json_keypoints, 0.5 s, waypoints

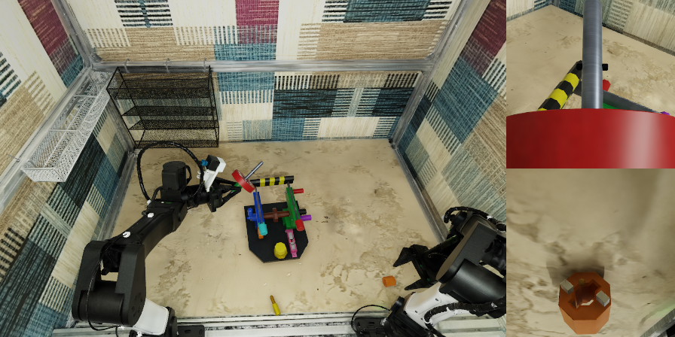R 128 -360 63, -7 49 -87, -99 -11 1, 63. L 350 113 213, 35 -91 -23, -89 -40 22, 22. Camera -147 70 872, 65 -2 -76, -4 -100 -1
{"right": {"points": [136.4, -419.7, 166.8, 169.7, -355.9, 62.2, 87.2, -365.0, 63.3]}, "left": {"points": [307.9, 222.3, 240.8, 330.9, 104.8, 217.9, 368.2, 121.4, 208.7]}}

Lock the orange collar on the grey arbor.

{"right": {"points": [141.5, -405.4, 133.4, 177.0, -345.6, 27.2, 94.6, -354.9, 26.8]}, "left": {"points": [307.9, 222.3, 240.9, 336.7, 107.4, 216.5, 362.5, 118.9, 210.1]}}
